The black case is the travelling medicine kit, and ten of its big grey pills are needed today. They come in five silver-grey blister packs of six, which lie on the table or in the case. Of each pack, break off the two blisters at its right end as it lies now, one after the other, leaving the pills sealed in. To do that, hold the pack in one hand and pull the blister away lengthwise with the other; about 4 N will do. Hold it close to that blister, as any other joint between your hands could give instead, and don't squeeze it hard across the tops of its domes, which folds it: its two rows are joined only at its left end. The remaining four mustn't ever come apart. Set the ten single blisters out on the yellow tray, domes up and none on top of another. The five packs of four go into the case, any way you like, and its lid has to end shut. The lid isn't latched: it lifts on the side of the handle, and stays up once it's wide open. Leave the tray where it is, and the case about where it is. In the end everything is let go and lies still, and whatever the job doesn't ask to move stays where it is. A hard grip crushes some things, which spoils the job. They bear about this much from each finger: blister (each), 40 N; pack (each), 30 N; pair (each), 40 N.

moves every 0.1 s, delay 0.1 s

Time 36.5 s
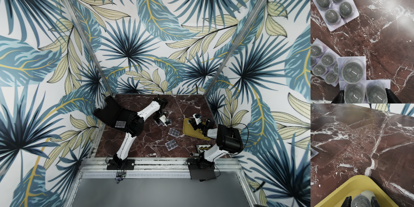C551 R584711367449544574583502556023 L514704357517596480424499435050

L501506498
L501502499
hold
hold
hold
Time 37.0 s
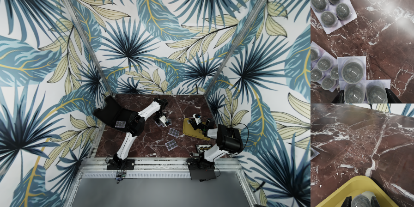C551 R584711367448543574582502557023 L514706356516596477424498435050

R500503501
R500506501
R500509501
R500513500
R499516499
R499516498
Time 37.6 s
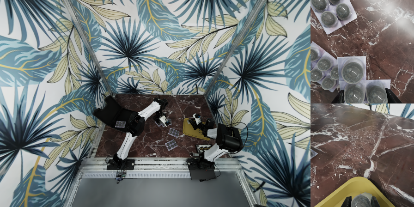C551 R584712368448542575582500557023 L514706356517596477424498435050

R499516498
R498517497
R498516496
R498517495497500501500
R498517495497500501500
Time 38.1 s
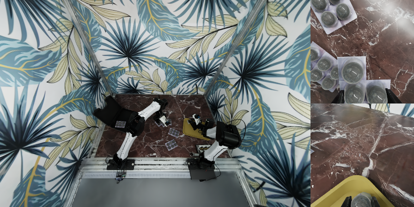C551 R585715369448542575582499557023 L514706356517596477424498435050

R498517494497500501500
R497518494497501501500
R497518494497501501500
R497517493497500501500
R497518493496500501500
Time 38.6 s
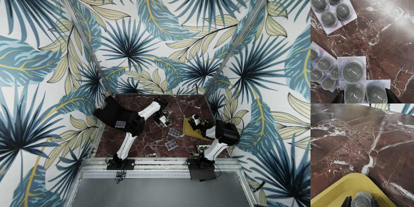C551 R585718369448542575582499557023 L514706356517596477424498435050

R498518494497501501500
R497518493496501501500
R497515493496501501500
R498511493497501501500
R498511493497501501500
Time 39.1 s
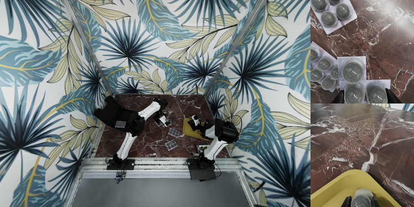C551 R585720369448541575582499557023 L514706356517596477424498435050

R497512493496501502500
R497513492495501502500
R498511493495501502500
R498508495496501501500
R498508495496500501500
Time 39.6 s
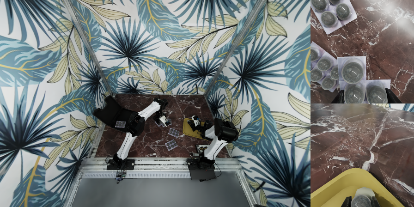C551 R585721369448541575582499557023 L514706356517596477424498435050

R499508496496501501500
R500500500500500500500
hold
hold
hold
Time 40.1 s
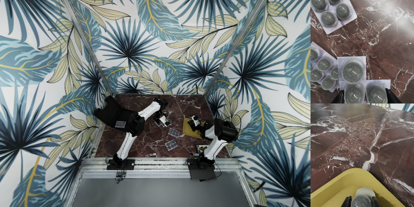C551 R585721369448541575582499557023 L514706356517596477424498435050

R500500500500500500514
R500500500500500500511
R501499501500500500506
R501496503
R501495504
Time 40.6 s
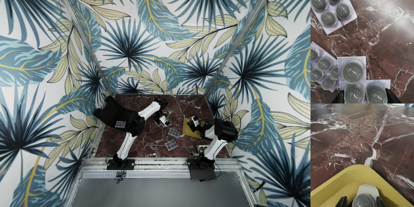C551 R584722368448542574582501557034 L514706356517596477424498435050

R501495504
R500482503
R499468503503499499500
R488463500503494501500
R478467497503490502500
R463482490501484505500
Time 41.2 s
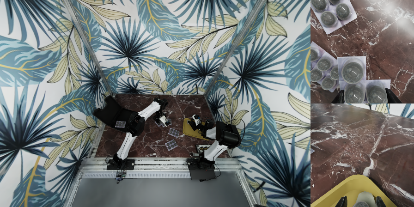C551 R583712369447539575581498558034 L514706356517596477424498435050

R453491485500480506500
R459492487502481505500
R459491486504481505500
R458490486504480506500
R461491487505481505500
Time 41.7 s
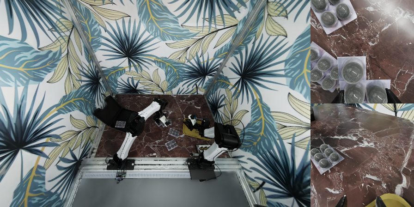C551 R568711364430536561567504574034 L514706356517596477424498435050

R460492487505480506500
R458491488506480506500
R462490490506481505500
R460487490507481506500
R460486490507480507500
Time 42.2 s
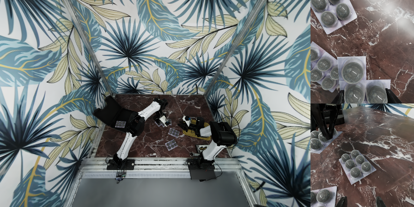C551 R553710358416531545549506587034 L514706356517596477424498435050

R463489490506482506500
R462489490506481507500
R464488490506482507500
R464489490505483507500
R475490492505487505500
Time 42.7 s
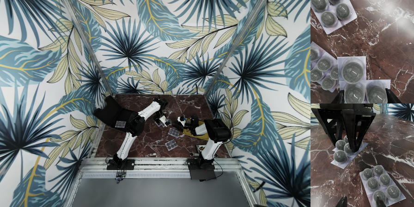C551 R539709354406524526528506596034 L514706356517596477424498435050

R480490494504489505500
R482491495504490504500
R481493494503490504500
R482494493503491504500
R485494494503492504500
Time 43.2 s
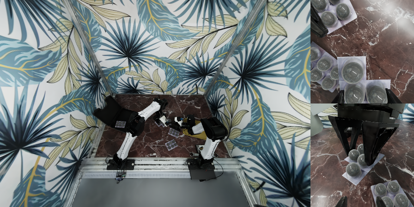C551 R532707352403520516518505598034 L514706356517596477424498435050

R487494496503493504500
R487493497503493503500
R487494496503493503500
R488494496503493503500
R491497496502494502500
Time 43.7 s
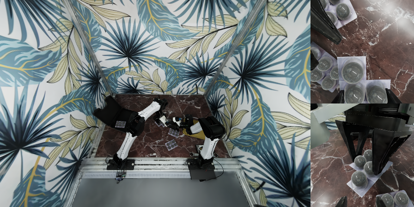C551 R528706351402518511512503599034 L514706356517596477424498435050

R494497497502496502500
R496496498502497502500
R496497497501497502500
R497497497501497502500
R497498497501497502500
